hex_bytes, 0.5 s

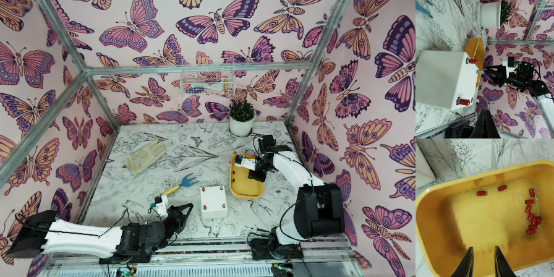R 189 761 426, -28 94 17, 35 -7 93, 25. L -81 703 258, 65 22 73, 15 -98 16, 0. Camera 874, -1 76 65, 100 2 0

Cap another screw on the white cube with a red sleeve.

78085F85288079B7A3B85800800800800800800FFF
